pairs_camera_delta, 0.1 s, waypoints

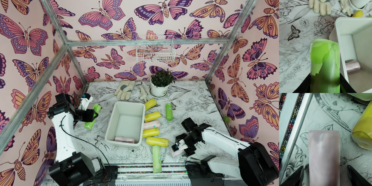R 259 358 816, -33 71 63, -40 -70 59, 73. L -270 129 753, 36 16 92, 93 5 -38, 42. Camera 883, -1 -63 -77

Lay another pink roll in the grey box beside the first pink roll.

R: position x=+1 y=+1 z=+1 rotation rx=+0.2 ry=+0.4 rz=-0.8 grip=-41 | L: position x=+0 y=+0 z=+0 rotation rx=+0.1 ry=-0.4 rz=+0.1 grip=-21
